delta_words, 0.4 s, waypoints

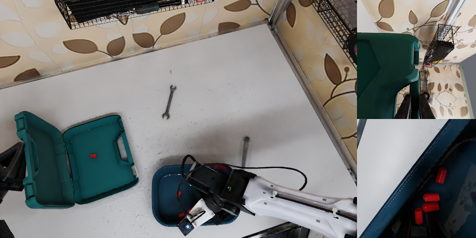R 66 750 16, -27 94 -21, -63 -1 78, 20. L -373 553 144, 43 -5 90, -6 -100 -2, 14. Camera 768, 0 93 37, 100 0 0

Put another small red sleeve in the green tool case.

R tipaway 0 close 15 L right 0 tipaway 0 close 14
